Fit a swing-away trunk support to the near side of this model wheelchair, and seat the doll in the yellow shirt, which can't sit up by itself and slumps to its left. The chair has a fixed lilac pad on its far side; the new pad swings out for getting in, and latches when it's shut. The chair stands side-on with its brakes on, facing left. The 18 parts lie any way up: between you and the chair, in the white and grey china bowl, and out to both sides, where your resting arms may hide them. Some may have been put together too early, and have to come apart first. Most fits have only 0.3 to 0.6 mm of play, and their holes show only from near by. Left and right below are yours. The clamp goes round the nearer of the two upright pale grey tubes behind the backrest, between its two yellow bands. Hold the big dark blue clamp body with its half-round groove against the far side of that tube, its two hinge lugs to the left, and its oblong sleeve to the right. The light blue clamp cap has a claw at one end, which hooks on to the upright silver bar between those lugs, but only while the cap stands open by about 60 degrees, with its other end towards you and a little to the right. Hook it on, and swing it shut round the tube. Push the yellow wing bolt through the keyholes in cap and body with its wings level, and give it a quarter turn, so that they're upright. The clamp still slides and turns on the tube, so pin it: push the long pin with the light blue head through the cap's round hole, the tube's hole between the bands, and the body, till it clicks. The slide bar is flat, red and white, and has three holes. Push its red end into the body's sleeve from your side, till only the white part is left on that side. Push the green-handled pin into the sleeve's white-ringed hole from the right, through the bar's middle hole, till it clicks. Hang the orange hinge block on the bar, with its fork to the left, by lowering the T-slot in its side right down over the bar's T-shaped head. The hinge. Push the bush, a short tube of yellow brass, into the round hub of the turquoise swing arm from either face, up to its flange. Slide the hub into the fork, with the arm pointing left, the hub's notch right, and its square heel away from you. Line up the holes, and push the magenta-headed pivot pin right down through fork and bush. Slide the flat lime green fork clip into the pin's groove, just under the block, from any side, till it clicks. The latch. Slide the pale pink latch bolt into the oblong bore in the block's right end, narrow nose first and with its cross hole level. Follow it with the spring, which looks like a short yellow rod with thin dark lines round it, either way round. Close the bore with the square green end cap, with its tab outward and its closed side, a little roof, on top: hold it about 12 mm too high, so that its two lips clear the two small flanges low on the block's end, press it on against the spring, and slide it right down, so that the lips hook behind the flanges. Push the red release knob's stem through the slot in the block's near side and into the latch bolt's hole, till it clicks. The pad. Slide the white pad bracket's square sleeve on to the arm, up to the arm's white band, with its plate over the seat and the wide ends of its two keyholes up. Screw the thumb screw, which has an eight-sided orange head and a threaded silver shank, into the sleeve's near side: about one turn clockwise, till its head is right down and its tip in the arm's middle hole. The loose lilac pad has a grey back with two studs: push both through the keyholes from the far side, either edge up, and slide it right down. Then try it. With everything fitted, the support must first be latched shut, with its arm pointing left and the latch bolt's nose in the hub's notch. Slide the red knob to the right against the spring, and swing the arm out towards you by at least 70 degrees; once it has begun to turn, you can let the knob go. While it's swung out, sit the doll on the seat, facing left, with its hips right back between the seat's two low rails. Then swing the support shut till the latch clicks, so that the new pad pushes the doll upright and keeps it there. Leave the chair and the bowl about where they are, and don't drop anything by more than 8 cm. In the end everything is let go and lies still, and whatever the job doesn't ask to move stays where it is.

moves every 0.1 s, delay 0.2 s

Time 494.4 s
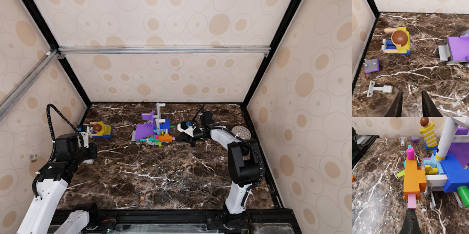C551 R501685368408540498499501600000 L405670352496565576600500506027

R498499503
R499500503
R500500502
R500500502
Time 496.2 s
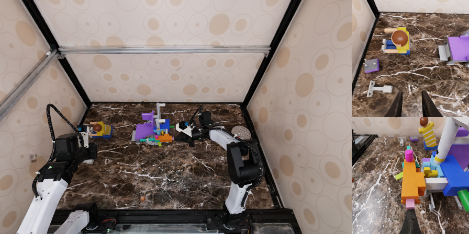C551 R500685368408540499499500600000 L405670352496565576600500506027

R496498501
R496498501
R497498501
R497498501
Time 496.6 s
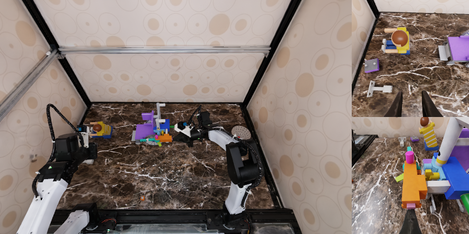C551 R499685368409540499499500600000 L405670352496565576600500506027

R498498500
R500498501
R502498501
R502498501
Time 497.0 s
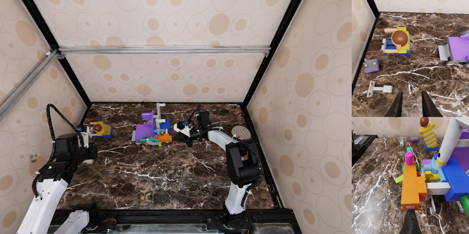C551 R498685368408540499499500600000 L405670352496565576600500506027

R502498500
R502498500
R502498500
R502498500
R502498500
R502498500
R502498500
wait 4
R500498501
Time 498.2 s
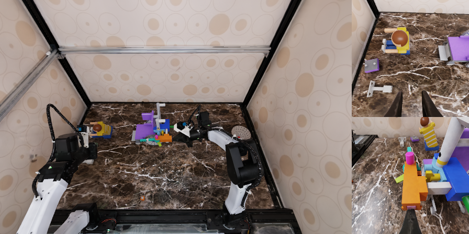C551 R498686368409541499499500600000 L405670352496565576600500506027

R500498501
R500498501
R500498501
R500498501
R499498500
R499498500
R499498500
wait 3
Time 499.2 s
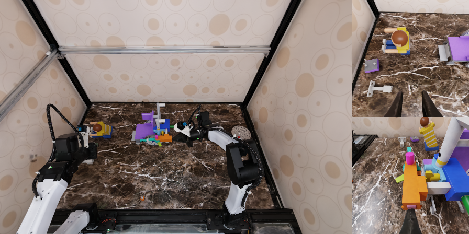C551 R498685368409541499499500600000 L405670352496565576600500506027

R511496500
R522494501
R529512501498507492514
R529532500496514483508
R524554498494525475511
R522569501493536470506
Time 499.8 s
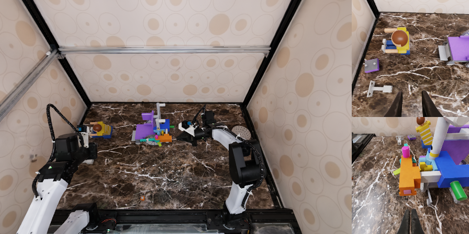C551 R506686369410544505505500600010 L405670352496565576600500506027

R524564510496546474511
R527551520502553478506
R534531527508559487500
R537515530513562495500
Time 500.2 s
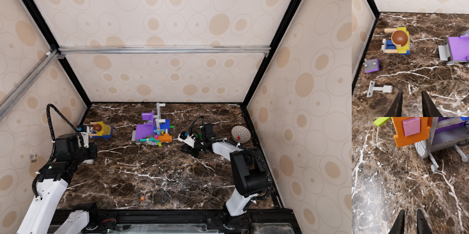C551 R512708363431568524537504593020 L405670352496565576600500506027

R539500529517561503500
R540489527519558509500
R538481525521552513500
R536477522521547515500
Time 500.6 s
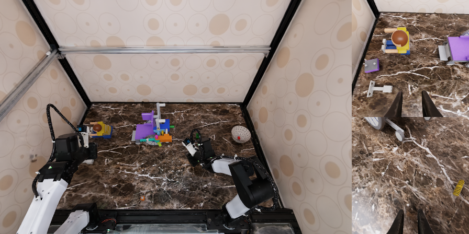C551 R521716363458570558578495562020 L405670352496565576600500506027

R526481525518536514500
R517486529516527511500
R509493529512517508500
R505500525508511504500
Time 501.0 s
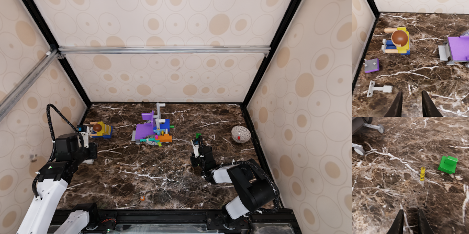C551 R529713368475556579595498531020 L405670352496565576600500506027

R502495520507508503500
R502490517507506503500
R503491512506506502500
R504495509504505501500
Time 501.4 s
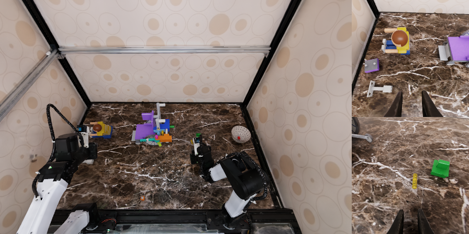C551 R529714371478554581596500526020 L405670352496565576600500506027

R504496508504505501500
R505496509504505501500
R503497507503504501500
R502498505502503500500
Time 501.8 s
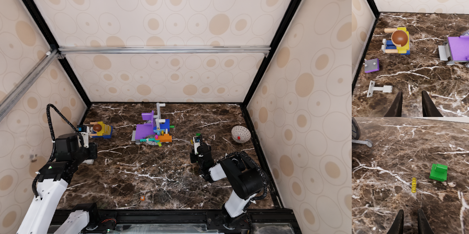C551 R529713372479552583597500525020 L405670352496565576600500506027

R501498503
hold
hold
R500502499
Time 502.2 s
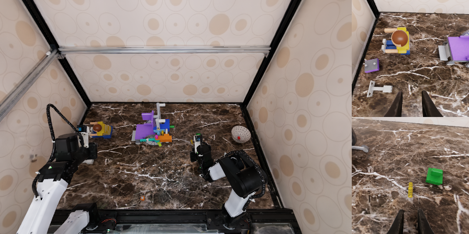C551 R530712374481550585598500521020 L405670352496565576600500506027

R500502499
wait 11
R497505507
R496508514498501500500
R496507515
R497503515
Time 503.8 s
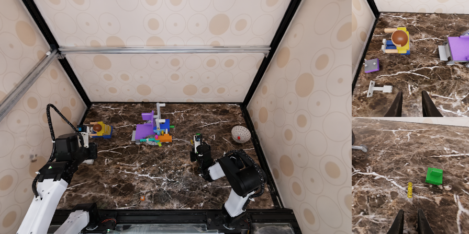C551 R529714375482551584598500521020 L405670352496565576600500506027

R499504512499501500500
R499506511
R499506510498501500500
R500504507
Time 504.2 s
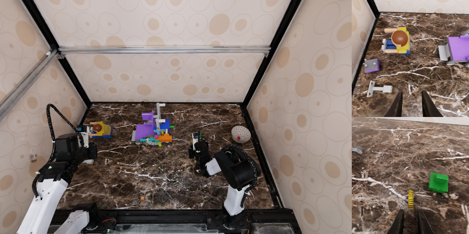C551 R528715380483551584598499521020 L405670352496565576600500506027

R500505506
R500507505498501500500
R500509505
R500507504
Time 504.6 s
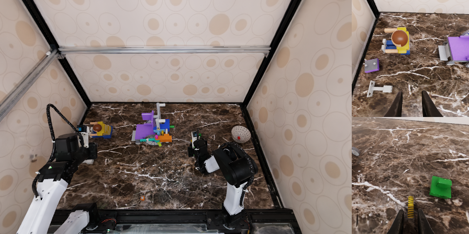C551 R527717383483552584598499520020 L405670352496565576600500506027

R501504502
hold
hold
hold
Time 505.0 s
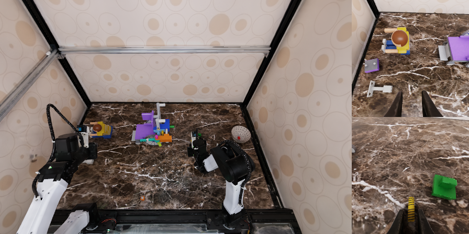C551 R527719383483553583598499520020 L405670352496565576600500506027

R501500501500501501495
R501500501500501501495
R500500501500501500491
R500500500500501500492
R500500500500500500493
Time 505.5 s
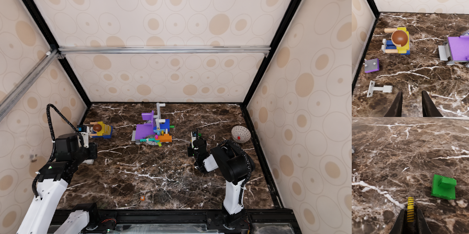C551 R527719384484553583598500520013 L405670352496565576600500506027

R500500500500500500495
R500500500500500500495
R500500500500500500495
R500500500500500500495
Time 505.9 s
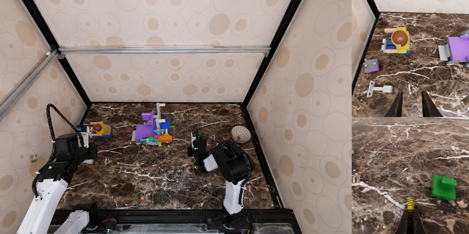C551 R527719384484553583598500519007 L405670352496565576600500506027

R499500500500500500505
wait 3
R500487500 L511497504498503497500
R500474500500499499500 L523494508496506495500
R496462497504487495500 L542489512492510491500
R491453495509475491500 L555487514489512488500
R486457490515463486500 L567487512486514486500
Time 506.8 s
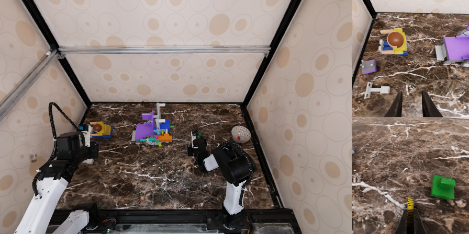C551 R527716384483554582598500520007 L409668353500566575600498502027

R482466482517456480500 L573488508483514486500
R478475475520451476500 L578487504481514486500
R475473474523448475500 L579487502480514486500
R475472474525447475500 L578491499479514487500
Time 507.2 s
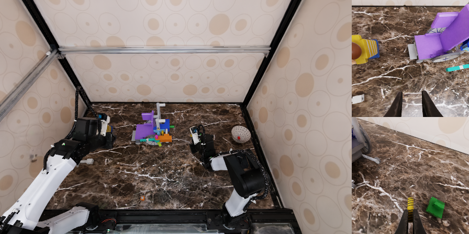C551 R526703383465546582587485546007 L431664360520575563598487485027

R475473472526447475500 L578493496478514488500
R474471472526447477500 L575495494478514489500
R475468472526448479500 L572496492478513489500
R477467470525452484500 L563499490479512490500
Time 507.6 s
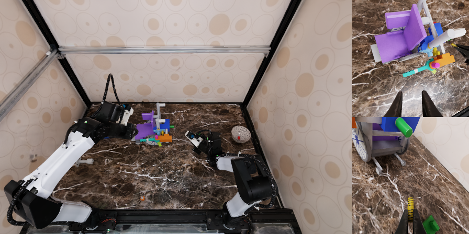C551 R520695378437541566546452575007 L461659364541581543591470470027

R479469467522456488500 L556501489480511491500
R474478468517465492500 L547503487482510493500
R470483471513473495500 L540503487484509494500
R471489477508483498500 L531504486486507495500
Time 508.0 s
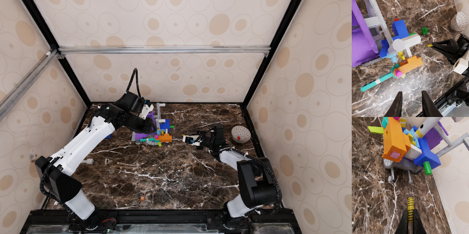C551 R515686375421539548511432573007 L478658365551582526584458466027

R472492482505488499500 L524504487488505496500
R482492489503493500500 L514504489490503498500
R491492494503496500500 L508503491493502499500
R496493496502498500500 L504502492494501500500
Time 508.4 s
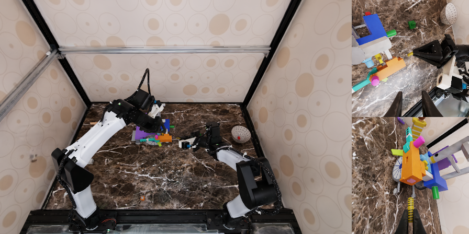C551 R507685370415538537497427569007 L488658364557581515580451465027

R497494496 L503503493495501500500
R497494496 L503503494496501500500
R497494496 L503504494496501500500
R497494497 L502503495497501500500
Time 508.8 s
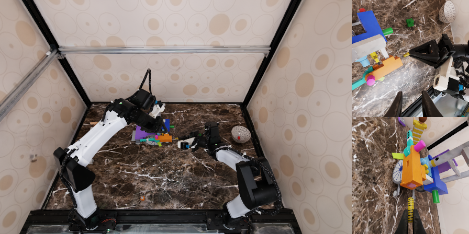C551 R506684369415538536496427568007 L489658363557581513579450465027

R499494497 L501502497
R499495498
R500498499
hold
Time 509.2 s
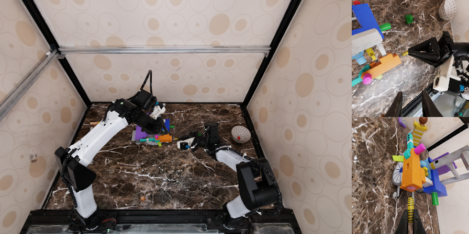C551 R506683369415538536495426567007 L489659361557581510579449466027

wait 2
R498501500
R496501499
R495501499
R494501500
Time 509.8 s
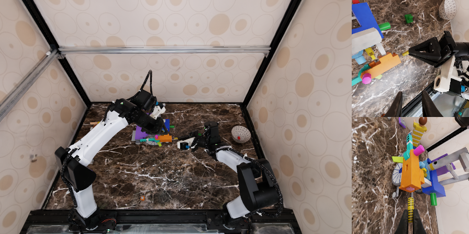C551 R505683368414538536495426567007 L489659361557581510579448466027

R495501502
R495501503
R495501504
R495501505
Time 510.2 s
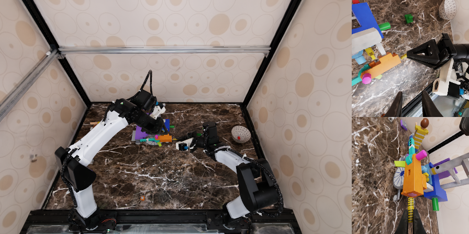C551 R503683367414538534493426567007 L489659361557581510579448466027

R496501505
R498501506
R500502505
R500502505
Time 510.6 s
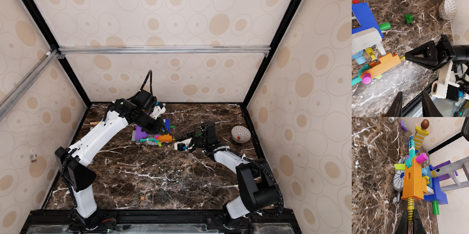C551 R502683367414538534493426567007 L489659361557581510579448466027

R500502505
R500502505
R500503504
R500503503
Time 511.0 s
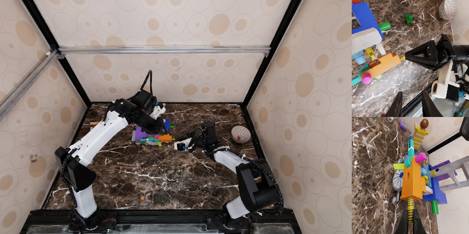C551 R502682367414538535494425566007 L489659361557581510579448466027

R500503502
hold
hold
hold
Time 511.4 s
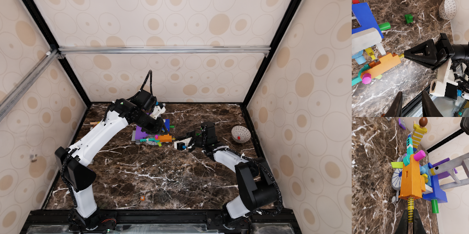C551 R502683368414538536495426567007 L489659361557581510579448466027

hold
R499501499
R498501500
R498501500
R498501500
hold
R498500500
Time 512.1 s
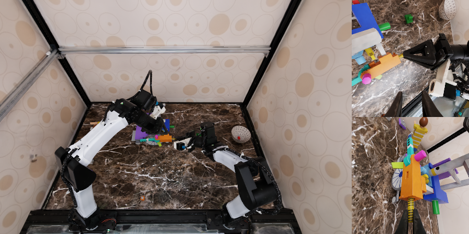C551 R501683368414538535495426567007 L490659361557581510579448466027

R498500500
R497501499
R498500500
hold
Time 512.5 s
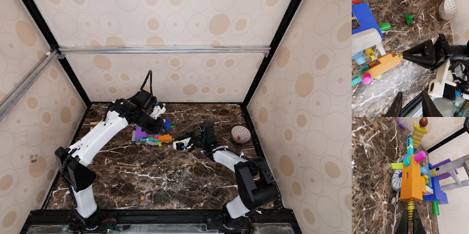C551 R501683368414538535495426567007 L490659361557581510579448466027

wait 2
R499501500
R497500500499500501500
R496500500
R495500500
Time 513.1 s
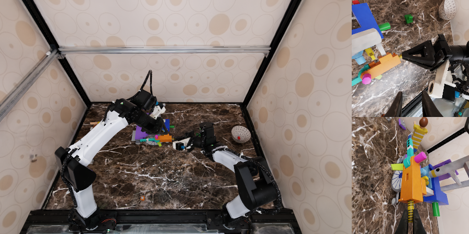C551 R500683368414537535495426567007 L490659361557581510579448466027

R495500500
R495500500
R497500500
hold
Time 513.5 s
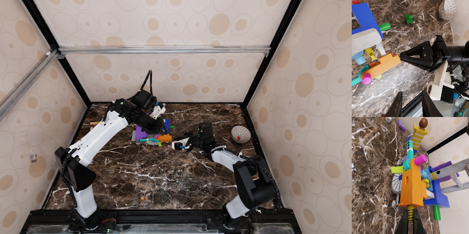C551 R499683368414537535496426568007 L490659361557581510579448466027

hold
hold
hold
R500500500500500500514
R500500500500500500508
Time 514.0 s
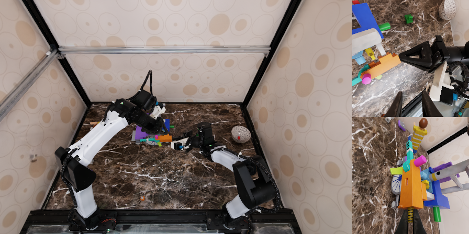C551 R498683368414537535496426568007 L490659361557581510579448466027

hold
hold
hold
hold
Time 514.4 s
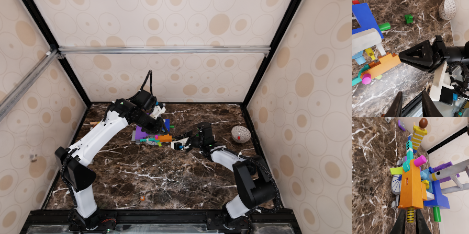C551 R498683368414537535496426568016 L490659361557581510579448466027

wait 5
R512498498
R524495496
R532478493
R536460489
R525448494497499497500
R515444502492501494500
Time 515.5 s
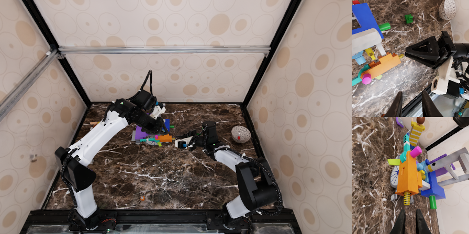C551 R505681369415538538498427568016 L490659361557581510579448466027

R510470515483508488506
R511500523474514483506
R515533530467519477500
R518551531463522473500
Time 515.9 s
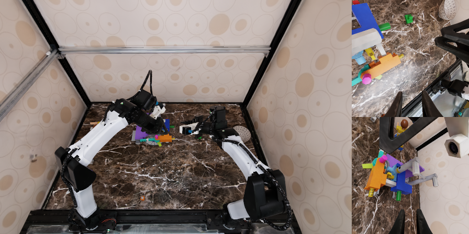C551 R509657378420541543498427568020 L490659361557581510579448466027

R523556526464523470500
R527554521466523468500
R532555514469522465500
R536557507470521463500
